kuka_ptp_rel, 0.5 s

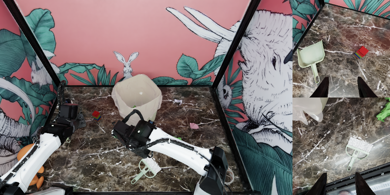R joints 62 96 93 -79 13 90, 186 -31 196, 26 2 -97, -46 -88 -14, 46. L joints -9 71 55 -32 -20 -22, 345 298 183, 67 21 -71, 33 -94 2, 46. Camera -104 -57 912, 63 -1 -78, -1 -100 0

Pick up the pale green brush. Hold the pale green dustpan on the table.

R: PTP_REL {A1 1.67, A2 1.37, A3 -9.02, A4 7.90, A5 -6.24, A6 9.30}
R: GRIP(45.5)
L: PTP_REL {A1 4.84, A2 0.71, A3 -8.45, A4 7.39, A5 -2.33, A6 -3.13}
L: GRIP(45.7)
